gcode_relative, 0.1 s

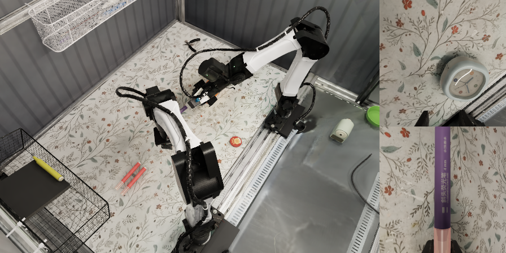R 304 -67 106, 51 44 -74, 85 -13 51, 14. L 219 144 157, -12 -12 -99, -70 -70 17, 30. Camera -95 497 998, 32 -44 -84, -81 -59 0

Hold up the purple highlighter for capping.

T1 G91 G1 X12.2 Y4.8 Z-0.8 A1.6 B3.1 C-9.3 S0.0
T2 G91 G1 X-0.4 Y0.3 Z-0.4 A0.0 B0.0 C0.0 S31.4
